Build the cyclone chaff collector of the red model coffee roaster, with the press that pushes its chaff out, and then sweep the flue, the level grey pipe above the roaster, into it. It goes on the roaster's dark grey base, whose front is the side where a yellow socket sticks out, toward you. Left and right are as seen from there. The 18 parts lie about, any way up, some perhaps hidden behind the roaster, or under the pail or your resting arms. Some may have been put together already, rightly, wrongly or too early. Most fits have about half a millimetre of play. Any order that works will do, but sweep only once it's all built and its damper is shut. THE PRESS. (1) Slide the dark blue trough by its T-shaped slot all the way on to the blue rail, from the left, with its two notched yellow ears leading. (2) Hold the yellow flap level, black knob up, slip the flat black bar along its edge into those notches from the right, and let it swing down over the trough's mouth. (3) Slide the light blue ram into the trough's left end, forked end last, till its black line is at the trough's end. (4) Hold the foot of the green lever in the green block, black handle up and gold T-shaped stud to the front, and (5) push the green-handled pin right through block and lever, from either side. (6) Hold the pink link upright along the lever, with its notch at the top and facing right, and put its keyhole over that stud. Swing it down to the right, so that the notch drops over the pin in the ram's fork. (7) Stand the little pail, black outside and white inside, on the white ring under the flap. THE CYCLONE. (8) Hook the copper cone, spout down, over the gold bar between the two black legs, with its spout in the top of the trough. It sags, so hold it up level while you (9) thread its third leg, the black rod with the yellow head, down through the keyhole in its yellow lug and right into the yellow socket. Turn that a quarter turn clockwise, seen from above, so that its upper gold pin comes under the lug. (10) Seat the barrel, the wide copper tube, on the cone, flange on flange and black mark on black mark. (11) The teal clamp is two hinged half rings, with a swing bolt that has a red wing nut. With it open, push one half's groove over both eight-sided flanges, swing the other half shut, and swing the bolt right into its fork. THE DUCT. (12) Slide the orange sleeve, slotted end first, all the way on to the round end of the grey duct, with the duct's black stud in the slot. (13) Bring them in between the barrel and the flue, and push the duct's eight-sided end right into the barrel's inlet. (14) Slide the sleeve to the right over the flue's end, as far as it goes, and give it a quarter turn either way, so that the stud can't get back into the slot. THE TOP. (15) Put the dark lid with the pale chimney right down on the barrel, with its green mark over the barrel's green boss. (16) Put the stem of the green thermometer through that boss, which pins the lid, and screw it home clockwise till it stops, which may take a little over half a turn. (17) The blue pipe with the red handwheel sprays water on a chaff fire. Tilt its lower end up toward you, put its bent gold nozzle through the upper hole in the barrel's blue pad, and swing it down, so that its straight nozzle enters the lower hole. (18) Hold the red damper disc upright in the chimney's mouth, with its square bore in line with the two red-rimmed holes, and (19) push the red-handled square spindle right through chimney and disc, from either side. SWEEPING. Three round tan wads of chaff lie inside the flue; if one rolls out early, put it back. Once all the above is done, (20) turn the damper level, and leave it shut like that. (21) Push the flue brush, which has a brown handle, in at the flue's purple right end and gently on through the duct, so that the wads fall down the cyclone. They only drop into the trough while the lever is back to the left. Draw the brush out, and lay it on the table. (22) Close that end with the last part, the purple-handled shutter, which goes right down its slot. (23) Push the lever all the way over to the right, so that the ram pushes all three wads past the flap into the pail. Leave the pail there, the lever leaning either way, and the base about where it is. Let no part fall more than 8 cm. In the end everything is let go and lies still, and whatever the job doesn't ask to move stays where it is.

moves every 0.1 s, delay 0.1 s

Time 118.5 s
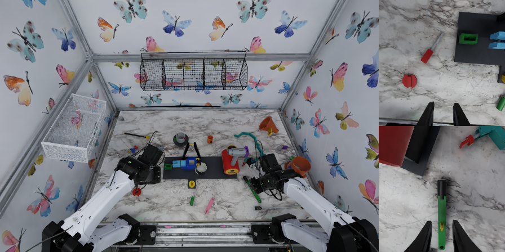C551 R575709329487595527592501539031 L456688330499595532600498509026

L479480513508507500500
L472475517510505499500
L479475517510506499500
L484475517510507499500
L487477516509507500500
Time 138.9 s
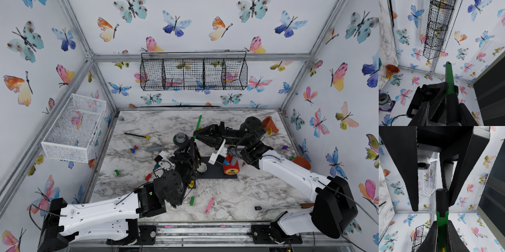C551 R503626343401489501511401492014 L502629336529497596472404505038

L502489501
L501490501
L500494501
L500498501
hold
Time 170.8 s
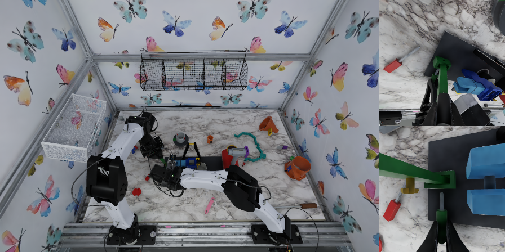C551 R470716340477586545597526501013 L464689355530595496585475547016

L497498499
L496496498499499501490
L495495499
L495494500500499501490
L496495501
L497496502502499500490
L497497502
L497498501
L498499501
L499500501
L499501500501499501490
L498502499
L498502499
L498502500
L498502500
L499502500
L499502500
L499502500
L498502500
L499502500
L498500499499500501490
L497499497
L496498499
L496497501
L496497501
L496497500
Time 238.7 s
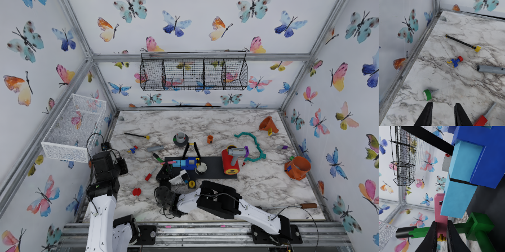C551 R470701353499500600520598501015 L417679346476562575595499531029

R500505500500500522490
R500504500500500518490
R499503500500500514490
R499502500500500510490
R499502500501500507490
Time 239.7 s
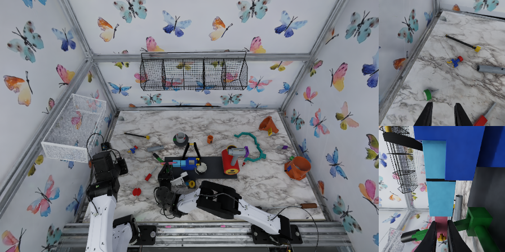C551 R470703353498500600501600500021 L417679346476562575595499531029

R501499498
R502498497
R502499497
R502500498
R502500499
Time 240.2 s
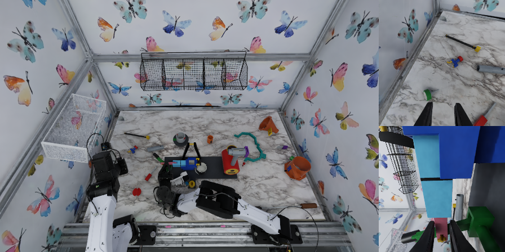C551 R470703354498499600498600501024 L417679346476562575595499531029

R502499499
R501499499
R500498499
R500498499
R500497499
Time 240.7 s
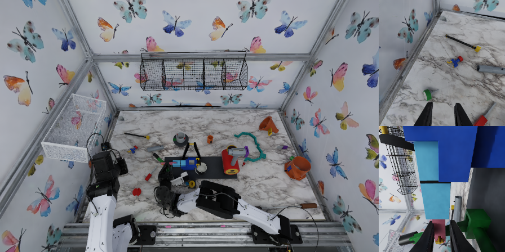C551 R471703354500500600500600500023 L417679346476562575595499531029

R499497499
R499497499
R499497499
R499497499
R499497499
R499497500
R500498500
R500498500
R500498500
R500498500
R500498500
R500498500
R500498500
R500498500
R500498500
R500498500
R500498500
R500498500
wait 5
R502499490500501501500 L498500504500497501500
R504499479501502502500 L497500508501494502500
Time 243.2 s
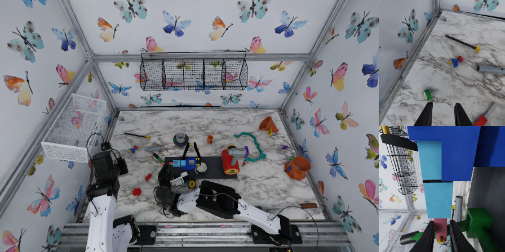C551 R470703353500500600500600500023 L417679346476562575595500531029

R502501476500500499500 L499502511500493501500
R500505478499499496500 L499502513501491499500
R513507485497497490500 L498502512501490498500
R525507489495496485500 L497499513502490498500
R537506489493495483500 L496496513503490499500
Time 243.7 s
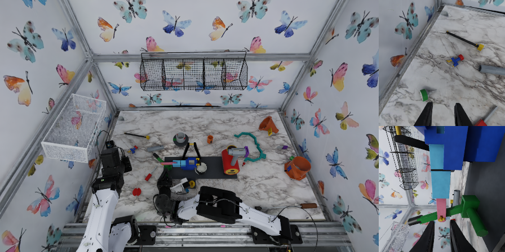C551 R472703345497501600504600499023 L418683349473565571594501535029

R538504489493494485500 L496494513503490500500
R539506487492493486500 L496493513503490500500
R539509486492493487500 L497495514503489500500
R539510485492493487500 L497497515502488499500
R540510485492493487500 L498500516501487499500
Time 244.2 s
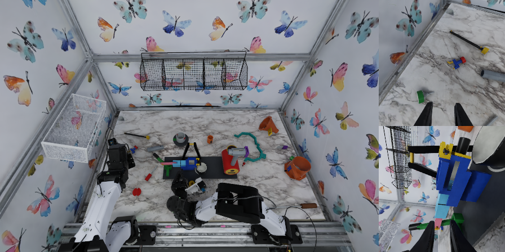C551 R489700340491510599522597492023 L419685353467566567590501543029

R530510489493495489500 L497497513501488499500
R531510489493495488500 L499501516500486499500
R534511488492494487500 L502505519498484498500
R544512486491494484500 L505512522496483497500
R535511489493496487500 L502511514496485498500
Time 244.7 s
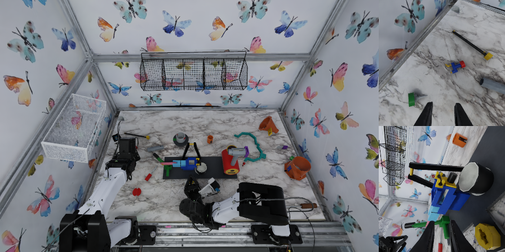C551 R503699335485519597535593487023 L422688360461569561584501554029

R534511490493496487500 L501512511495484497500
R537514489492495485500 L503513511494483497500
R546513487491494482500 L507517515492482497500
R537511490493496485500 L505516509493485498500
R537512490492496484500 L503516506492484498500
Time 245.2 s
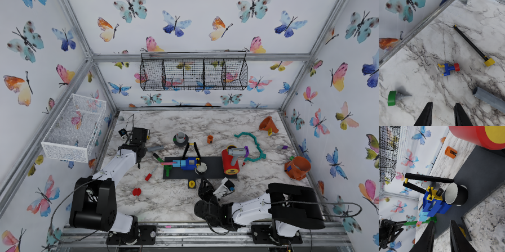C551 R517697331482529594547587482023 L426693369456575549575500566029

R541515489491495482500 L503515506492483498500
R549514488491495480500 L505517511490482498500
R541513490492496483500 L504516505491485499500
R541514491492496481500 L503516504490484499500
R545516490490494479500 L504516505490482499500
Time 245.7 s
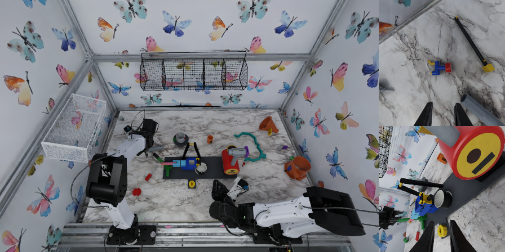C551 R531695326479539590558579479023 L430699376453581535562502578029

R551514490489494478500 L506517512489481499500
R554512489488493477500 L508520515490480499500
R554515488486491475500 L508520516490479498500
R547519488487491476500 L505516509492482499500
R546518487484489477500 L506516510493483498500
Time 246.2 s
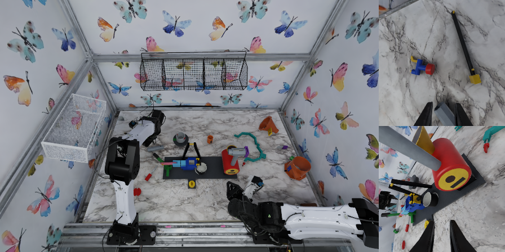C551 R545692323476549584567571477023 L435704390452584524546501589029

R545515485482486479500 L507516511494484498500
R535514487485488482500 L505514507494487499500
R527502491487485486500 L505516504494489499500
R521494495489483488500 L504516500492489499500
R524484503492484491500 L504515504493490499500
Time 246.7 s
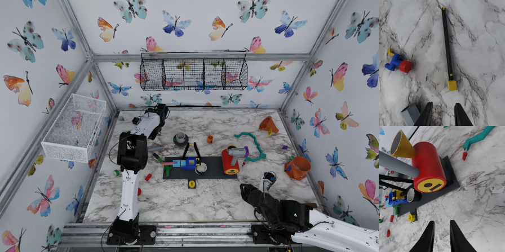C551 R561692322475564572577558475023 L438706401452586519530495595029

R519481503495482491500 L503517501492491499500
R517487502494480488500 L500516493491493500500
R516490503493480487500 L499514491492494500500
R520491506492481485500 L497511488492496501500
R522492508491481483500 L497511486492497502500
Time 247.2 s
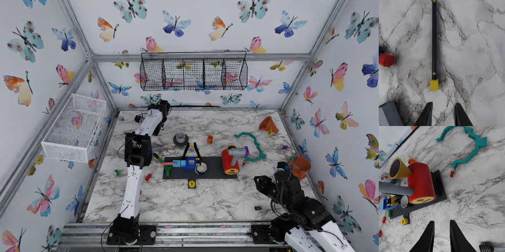C551 R574684326478569569584549478023 L440708407454587518523493597029

R513496505493483487500 L496511486492498502500
R514494507493483487500 L496512486492498502500
R519492510493484486500 L496512487492499502500
R527490515493489485500 L496512487492499502500
R528489518493488484500 L496511488493499502500
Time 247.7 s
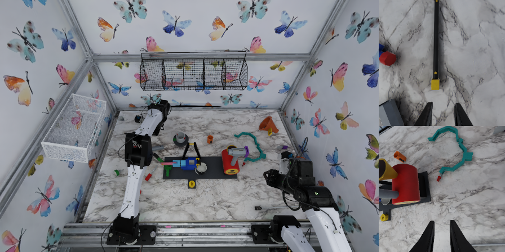C551 R584681331485578560594530485023 L440708406454587516522494597029

R524491516493488485500 L497507491495499502500
R523491516494489486500 L498502495497499501500
R519494513495492489500 L498500497
R517496510495494491500
R515496509495495492500
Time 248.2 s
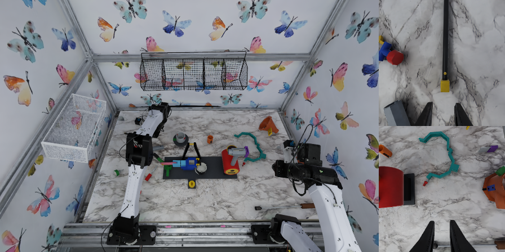C551 R593677337493584554599512495023 L440711403453587510521500598029

R514496510496496493500
R512497509496497495500
R511499507496498496500
R511498507496499497500
R510498507496499497500
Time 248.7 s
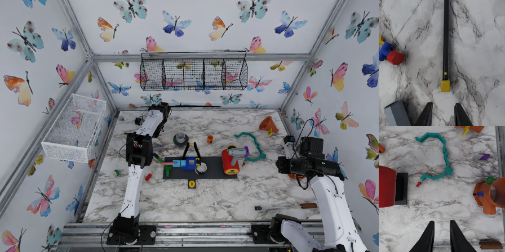C551 R597675340497586552600504500023 L440711403453587510521500598029

R510499507496499497500
R508500505496500498500
R506501503496501499500
R505502502496501500500
R504502502497501500500
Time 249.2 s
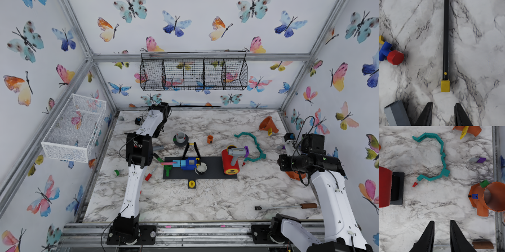C551 R599674342499586550600500503023 L440711403453587510521500598029

R504502502497502501500
R504502502497502501500
R503502502498502501500
hold
hold
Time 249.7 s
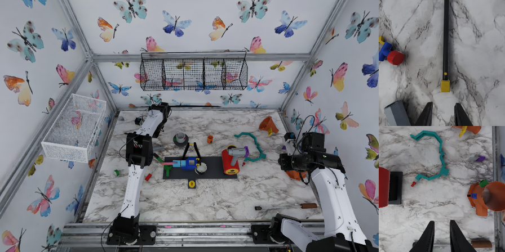C551 R600674342499588548600500502023 L440711403452587510521500598029

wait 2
L499501502
L497503504
L496505505501500500500
L496507506
L494511505
L493513505500501501500
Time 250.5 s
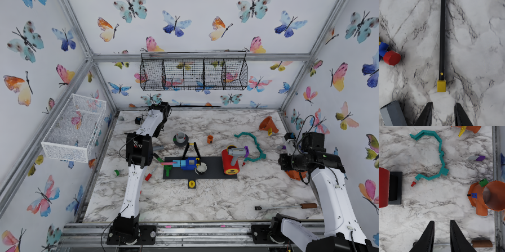C551 R600675342499588548600500502023 L440710405453587512521497598029

L491514504
L491516501
L491517499497501501500
L491518498496501501500
L492517498496501501500
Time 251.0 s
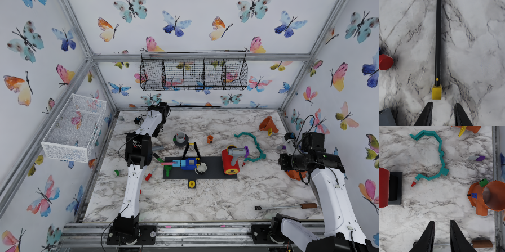C551 R600675342499588548600500502023 L438712406452587514521496598029

L491518497496500501500
L491520495495500501500
L491521494495500501500
L491521494495501501500
L493518495495501500500
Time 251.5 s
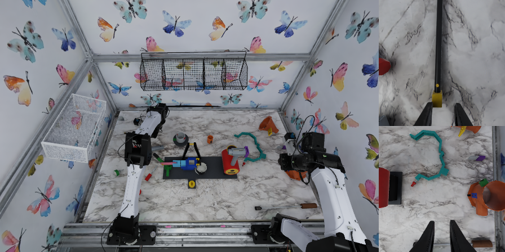C551 R600675342499588548600500502023 L436715406452587513521497598029

L494514496496501500500
L495510497497501500500
L497510497497501500500
L497510496496501500500
L497510496496500500500
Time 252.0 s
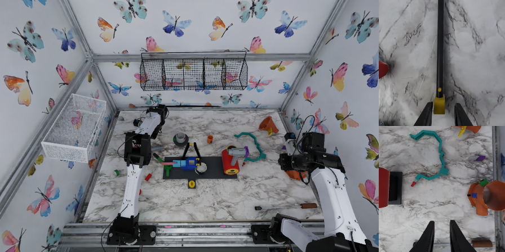C551 R600675342499588548600500502023 L435717406452587513521498598029

L497509496497500500500
L498508496
L499503498
hold
hold
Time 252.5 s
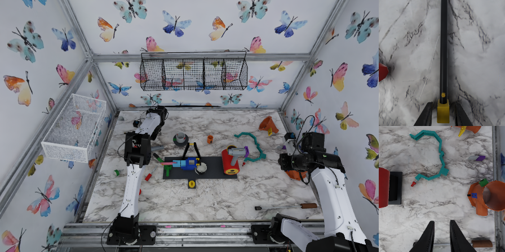C551 R600675342499588548600500502023 L434719405451587510521500598029

hold
L501500500500500499477
L501500500500500499477
L501500500500500499490
L501500500500500499495
L501500500500500499495
